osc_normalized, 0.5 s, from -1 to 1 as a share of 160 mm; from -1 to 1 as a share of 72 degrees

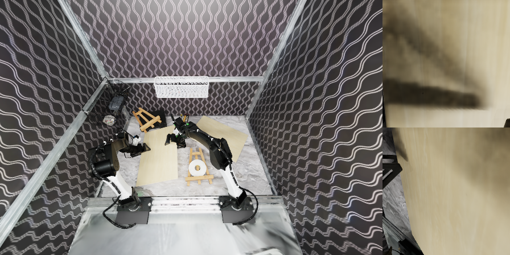R 345 98 129, -7 59 -81, 6 -80 -59, 94. L 350 321 38, 30 -47 -83, 10 -85 52, 93. Camera -128 -37 911, 63 0 -78, -1 -100 0

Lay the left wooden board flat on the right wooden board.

[-0.183, -0.182, -0.090, -0.120, -0.011, -0.056, -1.00, -0.141, -0.210, -0.001, -0.009, 0.001, -0.046, -0.98]
